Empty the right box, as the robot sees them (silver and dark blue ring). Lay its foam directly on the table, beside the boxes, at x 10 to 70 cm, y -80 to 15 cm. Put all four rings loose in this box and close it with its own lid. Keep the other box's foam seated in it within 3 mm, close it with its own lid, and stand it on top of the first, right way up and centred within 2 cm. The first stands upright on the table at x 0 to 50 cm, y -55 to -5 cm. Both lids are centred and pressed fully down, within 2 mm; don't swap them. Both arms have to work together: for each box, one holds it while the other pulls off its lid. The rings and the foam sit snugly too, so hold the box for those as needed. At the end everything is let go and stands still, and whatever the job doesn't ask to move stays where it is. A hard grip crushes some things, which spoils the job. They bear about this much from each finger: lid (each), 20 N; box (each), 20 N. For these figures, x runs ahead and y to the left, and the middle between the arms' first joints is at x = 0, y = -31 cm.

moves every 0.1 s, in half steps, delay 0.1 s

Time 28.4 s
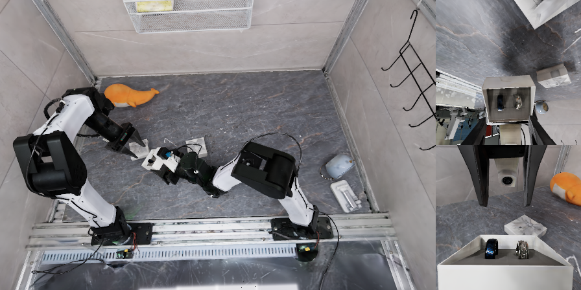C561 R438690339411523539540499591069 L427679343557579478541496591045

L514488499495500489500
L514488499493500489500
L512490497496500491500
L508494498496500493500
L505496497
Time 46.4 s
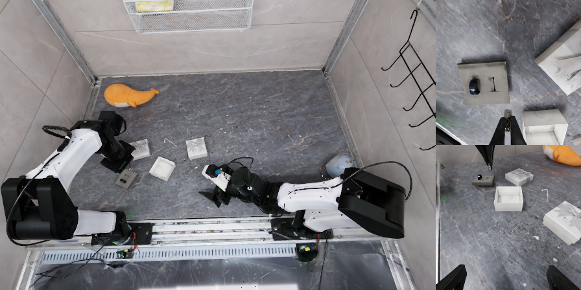C561 R483690319419545537541500591083 L416693335501600501550498587007

L618494494498476500500
L603500502498474500500
L580498506500474500500
L564496511502478500500
L540494511504482499500
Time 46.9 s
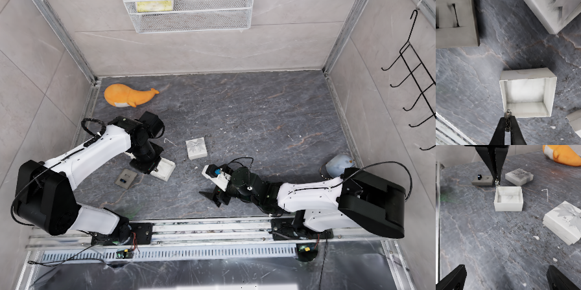C561 R483690319419545537541500591083 L438693333500600498547502588007

L521492511504486499500
L511492510504490499500
L508492508504492499500
L508492508504494499500
L508492508
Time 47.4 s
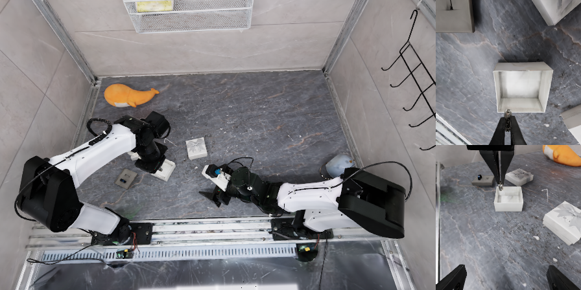C561 R483690319419545537541500591083 L440693334500600499542501591007

L508494506
L505496505
hold
hold
hold
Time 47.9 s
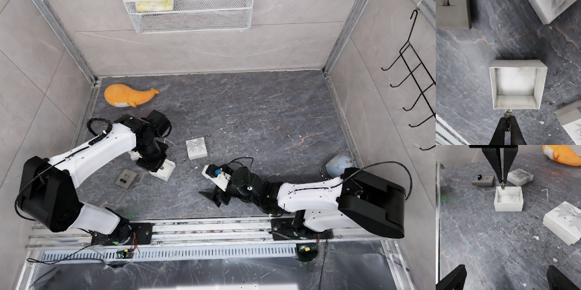C561 R483690319419545537541500591083 L442692334500600500541500591007

hold
L504516499499504502500
L510532498499506502500
L508546498
L501554496
L495550495
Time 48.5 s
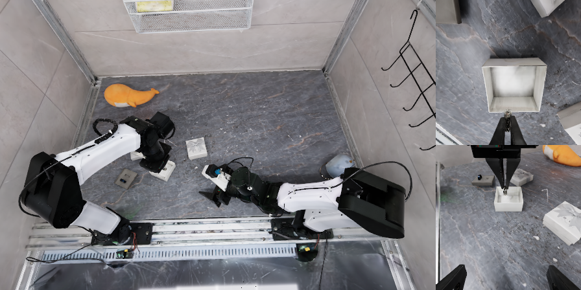C561 R483690319419545537541500591083 L443696335500600500543500590007

L497544497
L498536499
L495532497
L495524495
L495516495
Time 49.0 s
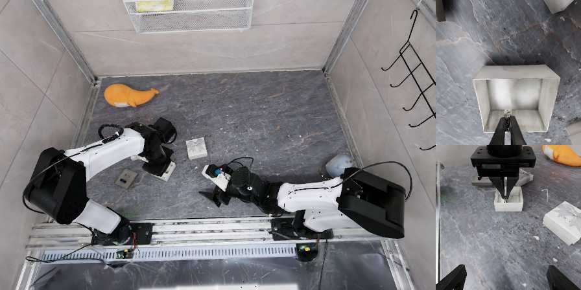C561 R483690319419545537541500591083 L444702335500600500543500590007

L494512493
L492510492
L491510490497500503514
L491510490497500503514
L492510492497500503509
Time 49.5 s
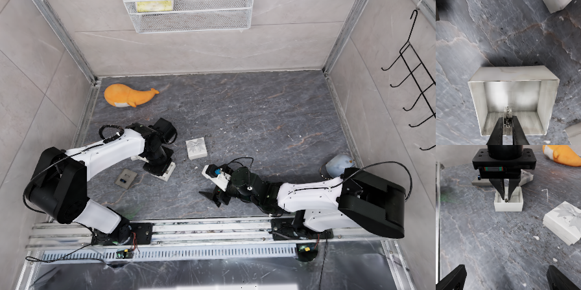C561 R483690319419545537541500591083 L444703335500600501543499590015

L494506493
L497504497
hold
L498472500
L498442500
L452428495
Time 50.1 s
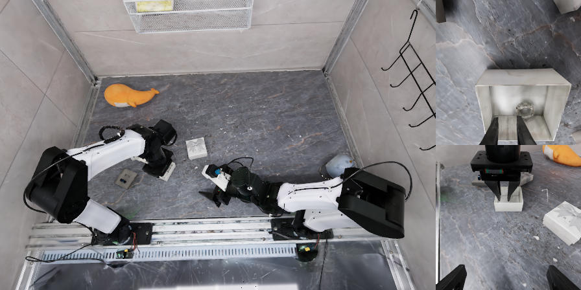C561 R483690319419545537541500591083 L443704334499600499543502590020

L407424489
L360450472500504500500
L342480460496512501500
L353504453492518502500
L371508461494522501500
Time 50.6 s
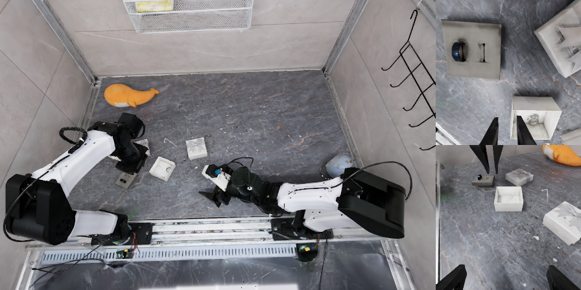C561 R483690319419545537541500591083 L421695333500600501536499593020

L408502475500526500500
L432498483502524500500
L465494492504522499500
L487492497504518499500
L498492500504514499500
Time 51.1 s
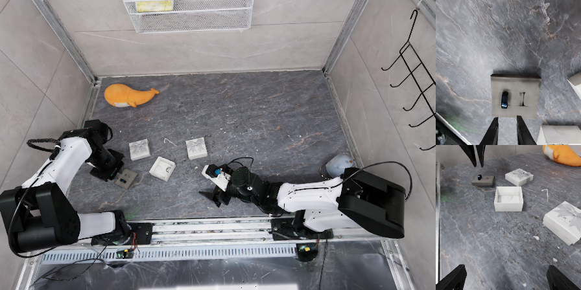C561 R483690319419545537541500591083 L404697328500600498541502591020

L500492502504508499500
L500492500504506499500
L500492500
L500492500
L500494500
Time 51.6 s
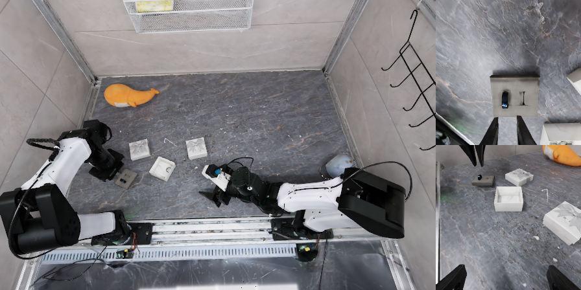C561 R483690319419545537541500591083 L403696328500600499545501589020

hold
hold
hold
hold
hold
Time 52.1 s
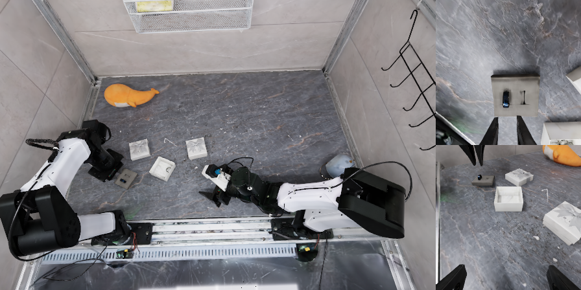C561 R483690319419545537541500591083 L403696328500600499546501589020

hold
L501512498500506500500
L500524492500514500500
L500540492500514500500
L500550498502510500500
L498544507504504499500
L497538513
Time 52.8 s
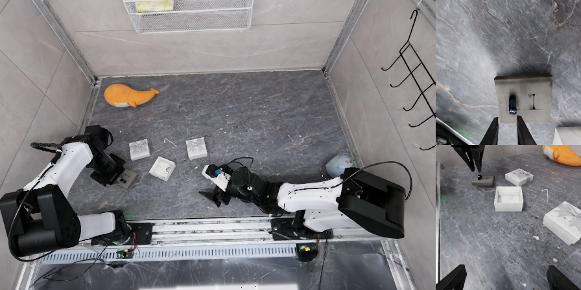C561 R483690319419545537541500591083 L404701325501600498550502586020

L497528513
L498520511
L500512508
L501512504
L500512502
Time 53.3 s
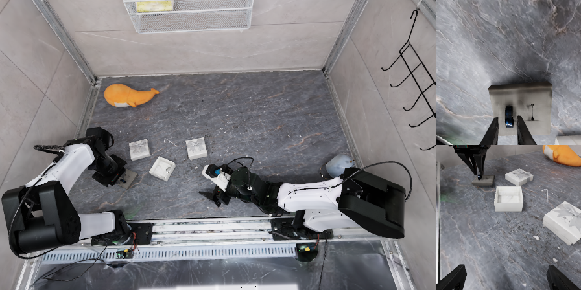C561 R483690319419545537541500591083 L403703327501600500551500586020

L500512502
L500510500
L500504500
hold
hold
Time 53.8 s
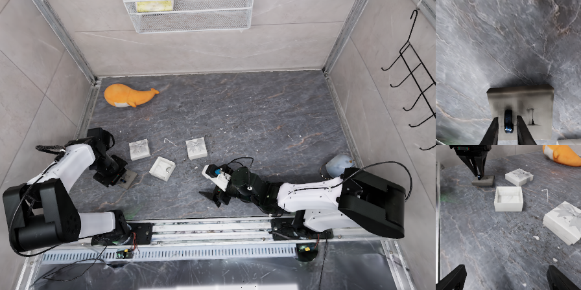C561 R483690319419545537541500591083 L403705327501600499551500586020

hold
L502500500500500500494
L502500500500500500494
L500500500500500500490
L500500500500500500492
L500500500500500500494
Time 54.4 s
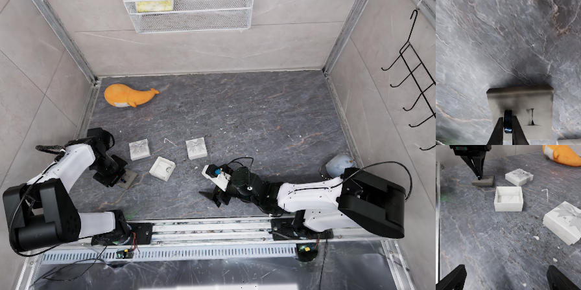C561 R483690319419545537541500591083 L403705327501600500551500586009

L500500500500500500495
L500500500500500500495
L500500500500500500495
L500482500500500500504
L500462500
L509430502
L514402507502502501500
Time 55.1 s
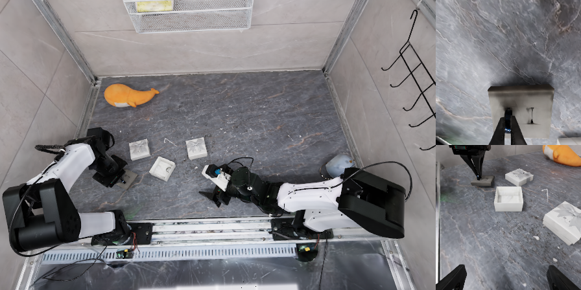C561 R483690319419545537541500591083 L403703327501600499551501586007

L566418519502498501500
L616448521498492500500
L650482524494484499500
L650496532492472500500
L633496540496464501500
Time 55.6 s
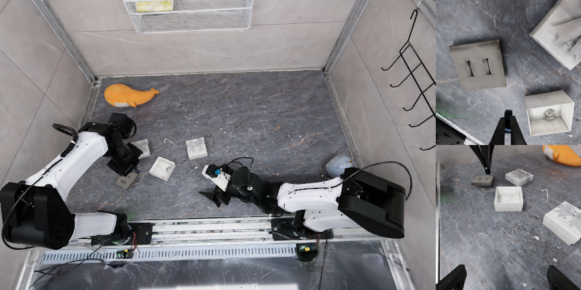C561 R483690319419545537541500591083 L423693332501600500557500582007

L621494543502464500500
L593492537506468499500
L573492530506472499500
L542492521504478499500
L522492515502484500500
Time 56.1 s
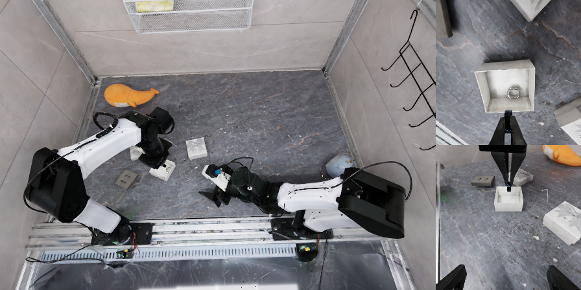C561 R483690319419545537541500591083 L444694338500600499548501588007

L508492508502490500500
L506492507502492500500
L506492507
L506492507
L503492505
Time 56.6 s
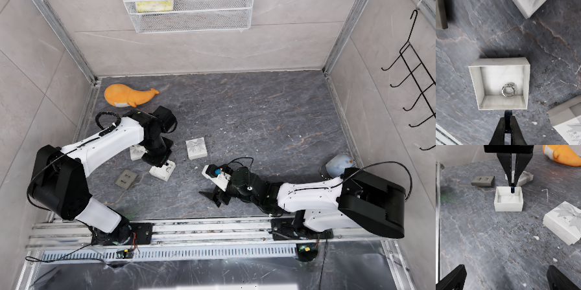C561 R483690319419545537541500591083 L445693339500600499543501590007

L502496501
hold
hold
L497500497
L497500497
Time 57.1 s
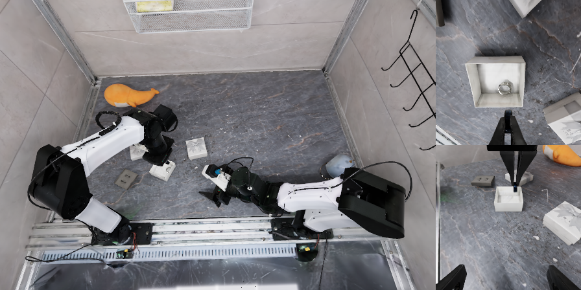C561 R483690319419545537541500591083 L446693340501600500542500591007

hold
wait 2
L498522499
L499542496
L499558496
L500566498
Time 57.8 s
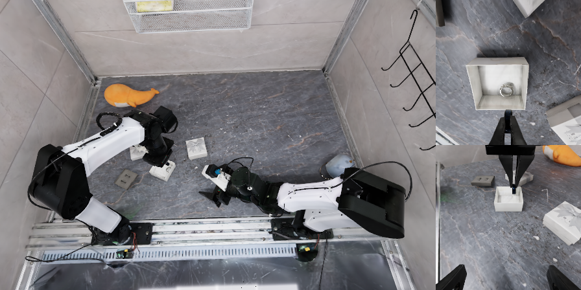C561 R483690319419545537541500591083 L445695339500600499542501591007

L503554505
L504542509
L504526509
L504518507
L501514504
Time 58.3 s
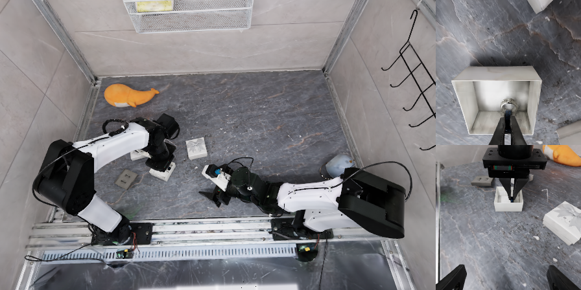C561 R483690319419545537541500591083 L445703339500600499542501591007

L498512500
L498512499500500502514
L497512497500500502514
L497510497500500502509
L498506499
